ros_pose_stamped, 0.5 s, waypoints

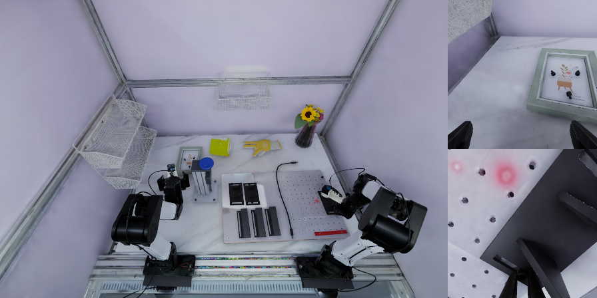R 221 -436 31, 7 7 -99, 67 -74 -1, 8. L 375 347 95, 89 32 -33, 29 -95 -12, 95. Camera -117 64 879, 65 3 -76, 2 -100 -3
right_pose: {position: {x: 0.2208, y: -0.4364, z: 0.0315}, orientation: {x: -0.932, y: -0.359, z: -0.047, w: 0.021}}
right_gripper: {position: 0.0083}
left_pose: {position: {x: 0.3751, y: 0.3470, z: 0.0952}, orientation: {x: -0.812, y: -0.088, z: -0.561, w: 0.135}}
left_gripper: {position: 0.0948}

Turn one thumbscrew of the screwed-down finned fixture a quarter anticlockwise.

right_pose: {position: {x: 0.2240, y: -0.4363, z: 0.0315}, orientation: {x: -0.814, y: -0.577, z: -0.047, w: 0.040}}
right_gripper: {position: 0.0000}
left_pose: {position: {x: 0.3752, y: 0.3470, z: 0.0954}, orientation: {x: -0.812, y: -0.088, z: -0.561, w: 0.135}}
